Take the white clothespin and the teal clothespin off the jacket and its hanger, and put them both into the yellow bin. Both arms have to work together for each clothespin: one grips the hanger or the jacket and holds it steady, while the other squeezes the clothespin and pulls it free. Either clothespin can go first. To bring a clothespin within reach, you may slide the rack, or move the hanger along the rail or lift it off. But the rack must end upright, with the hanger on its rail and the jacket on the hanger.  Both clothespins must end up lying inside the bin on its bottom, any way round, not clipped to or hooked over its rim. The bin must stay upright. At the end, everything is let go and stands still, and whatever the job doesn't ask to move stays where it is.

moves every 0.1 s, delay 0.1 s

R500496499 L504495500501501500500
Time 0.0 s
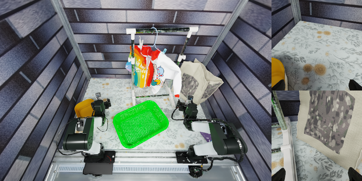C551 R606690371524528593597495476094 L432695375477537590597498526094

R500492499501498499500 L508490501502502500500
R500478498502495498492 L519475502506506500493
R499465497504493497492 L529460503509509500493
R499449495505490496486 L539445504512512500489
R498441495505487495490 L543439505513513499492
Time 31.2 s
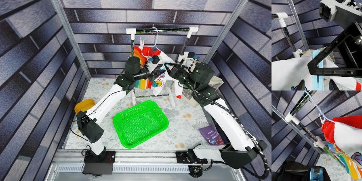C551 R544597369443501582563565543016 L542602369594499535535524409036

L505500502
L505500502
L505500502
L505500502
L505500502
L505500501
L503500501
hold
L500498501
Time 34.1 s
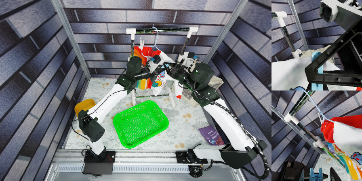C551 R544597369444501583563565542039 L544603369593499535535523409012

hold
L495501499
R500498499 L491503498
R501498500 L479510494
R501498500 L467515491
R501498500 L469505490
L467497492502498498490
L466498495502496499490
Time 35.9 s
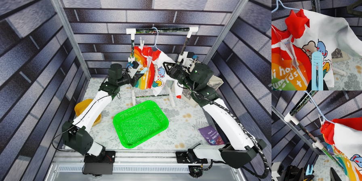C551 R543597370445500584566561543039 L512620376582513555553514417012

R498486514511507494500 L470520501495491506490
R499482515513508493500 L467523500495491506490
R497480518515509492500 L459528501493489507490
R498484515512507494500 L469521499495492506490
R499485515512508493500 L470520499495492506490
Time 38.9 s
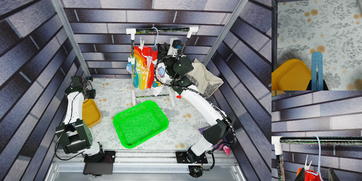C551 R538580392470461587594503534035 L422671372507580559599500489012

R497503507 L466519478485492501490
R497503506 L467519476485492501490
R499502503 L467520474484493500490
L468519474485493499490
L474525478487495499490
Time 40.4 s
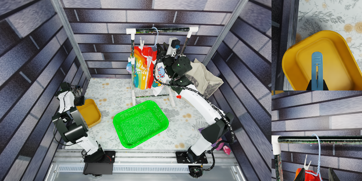C551 R537580393471461587594503533035 L398689362497593536599499511012

L500518493497502499490
L501515493498502499490
L501512492
L501510492
L502509493497501499490
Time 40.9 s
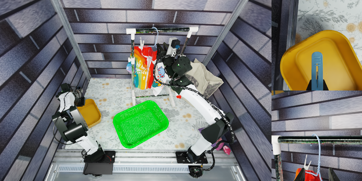C551 R537580393471461587594503533035 L398692362497593536599500510012

L503509492497501499490
L503508492497501499490
L503509492497502498490
L503509492497502498490
L503509492497502498490
L503508492497502498490
L503508492497501498490
L504508493498501498490
L504508493498501498490
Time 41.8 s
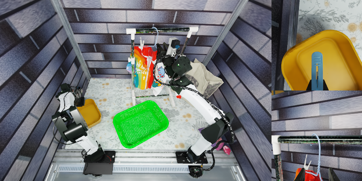C551 R537581393471461587594503533035 L397692362496593536599500510012

L504507493498501498490
L503506494
L503505495
L503505495
L503505495
L503505495
L503505495
L503504495
L503502497
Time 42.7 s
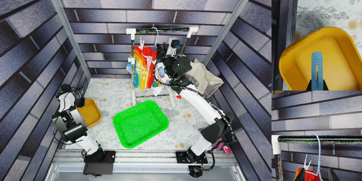C551 R537581393471462588594503533035 L398694361497594534600499510012

L502500499
L502499500
L502500500
R499499504 L505505496
R499498508 L508510491
R497498516 L509523490
R497499523499500501500 L507528493
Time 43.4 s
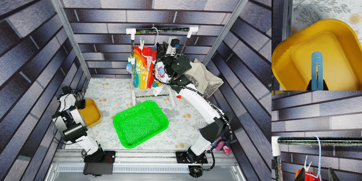C551 R536579395471461587594503533035 L400700357500595530599497510012

R499501520 L503518500504501502490
R499503523498500501495 L499519506505501503490
R501502526498500501495 L496523511506501503490
R502499520 L498521509505501502490
R500504520 L499519507503501501490
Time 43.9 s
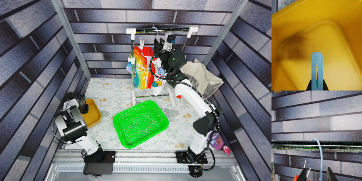C551 R534578402472460587595503532030 L401710355499595531600498510012

R498506520 L499513507503501501490
R499503519 L499507507503501501490
R500505517 L500505505
R502506511 L501502504501501500515
R503504506 L502500503501501500515
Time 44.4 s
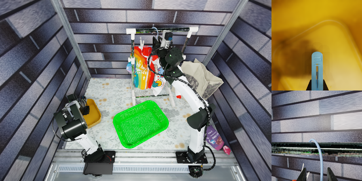C551 R532579409472461588595503532030 L400715357498594533600499510014

R504502503 L502500502501501500513
R504501503 L502501501
R504501503 L503501501
R504501503 L503501501
R504501503 L503500501
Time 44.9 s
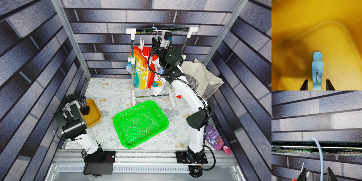C551 R532579409472462588595503532030 L400715357497594534600499510026

R504501503 L503500501
R504501503 L503494501
R503501502 L503488501
L503473501
L502458501
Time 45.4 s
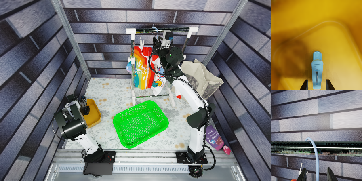C551 R533579410472462588595504532030 L400715356498594533600499510026

L501453503
L502450500502501501512
L504458495500501499512
L505463493499501498506
L504467493
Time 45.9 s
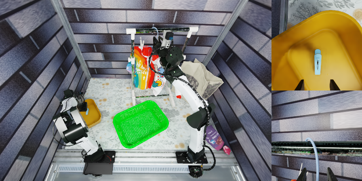C551 R533579410471462588594504533030 L399700357497594534600500509038

L504470494
L504474495
L504476496500500500505
L503477497501500500505
L503477498
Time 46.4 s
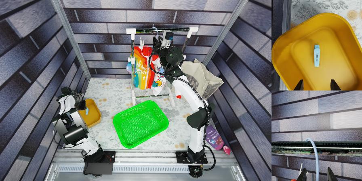C551 R533579410471462588594504533030 L400695356499595532600498509042

L502477498
L502476499
L501478499
L501480499
L501483499
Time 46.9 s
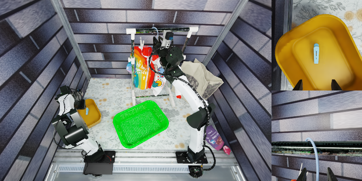C551 R533579410471462588594504533030 L400692356499595532600498509042

L502485499
L501485500
L501485501
L501485501
L501485501
L501485501
L501485501
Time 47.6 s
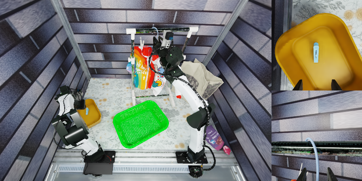C551 R533579410471462588594504533030 L400691355499595532600498509042

L500487501
L500492501
L501498500
hold
hold
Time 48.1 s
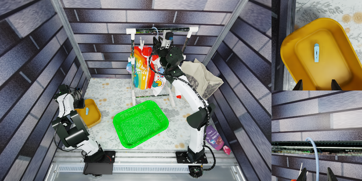C551 R533580410471462588594504533030 L400688355498594534600499509042

hold
hold
R500500500500500500470
R500500500500500500470
R500500500500500500489
hold
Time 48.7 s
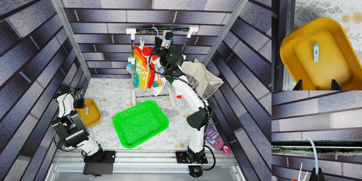C551 R533580410472462588594504532004 L400688355498594534600499509042

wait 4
R500497498501502500498 L502496500501501500500
R501495498501505500498 L505492500503502499500
R503487496504510501498 L512479499508505498500
R506480495506515501498 L519466499512508498500
R508474493508516502498 L524458498515510498500
R511468491510516502498 L527457497516511497500
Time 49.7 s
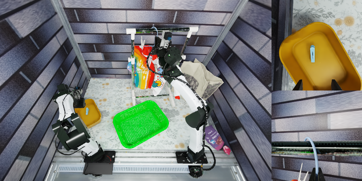C551 R533579411478461589597503526004 L404681355501591541600497505042

R513466488510513503498 L524466498513510496500
R516461482511510504498 L524468498513510496500
R517458476511506505498 L524467499513511496500
R516458474510504505498 L522467499513510497500
R516454470511502506498 L523462499514510497505
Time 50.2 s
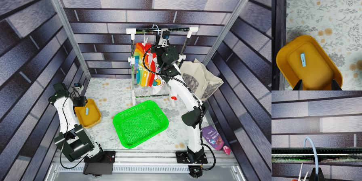C551 R535577412489459590599502513004 L412667355509582556600494492042

R518448465513501506498 L524461499515511496505
R518446463513501507498 L522465500514510496500
R519444461513500507498 L523463500514510496500
R520441459514500507498 L525462499515511496500
R520442459514500507498 L519471500511509497500
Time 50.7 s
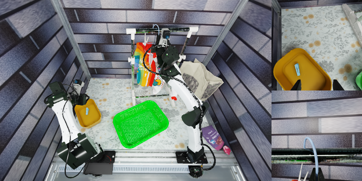C551 R535576411490459590599502512004 L420654354518571568598493481047

R519443460514500507498 L517475500510508498500
R518447463513500507498 L518473500511508498500
R516450465512500506498 L522466499513509497500
R516452466512500506498 L523463499514509498500
R516452466512500506498 L523463499514510498500
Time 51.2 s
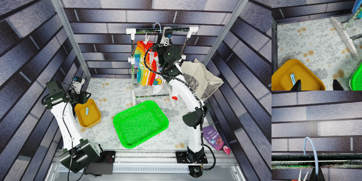C551 R537574409490457590599503512004 L426643354526561575596494472047

R516452466512500506498 L520470499512509497500
R516452466512500506498 L518475500510508497500
R516452466512500506498 L515479501509507498500
R515455468511500506498 L514480501508506498500
R511464475510500505498 L512483502508505499500
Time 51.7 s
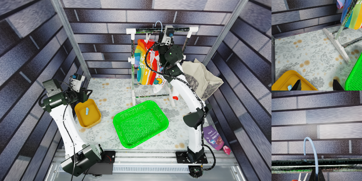C551 R538569406491454588599504512004 L431633353533551579593495464047

R506480486506500504498 L510484502507505499505
R500498499 L509485502507505499505
R495509507 L509485503506504499500
R494511509 L509485503506504500500
R494511509 L508486503506504500500
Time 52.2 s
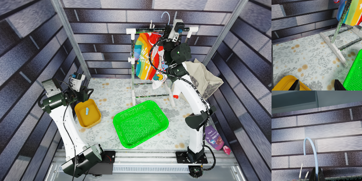C551 R542559399494445584599508513004 L434630353537547580592496460051

R494511509 L507488503506503500500
R494511509 L505491503505502500500
R494511509 L504492503504502500500
R494511509 L504494503503502500500
R494511509 L504495504503502500500
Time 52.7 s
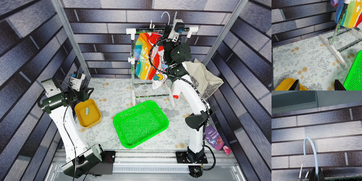C551 R542559399494445584599508513004 L435628353538544581591497459051

R495511509 L503495504503502500500
R495510509 L503495504503502500500
R496509507 L503495504503502500500
R497506505 L503495504503502500500
R498505504 L503495504503501500500
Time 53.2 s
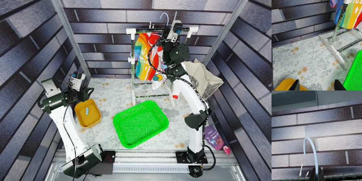C551 R541560400494446584599508512004 L435627353538544581591497458051

R498505504 L502496503
R498505504 L501497502
R498505504 L501499501
R498505504
R498505504
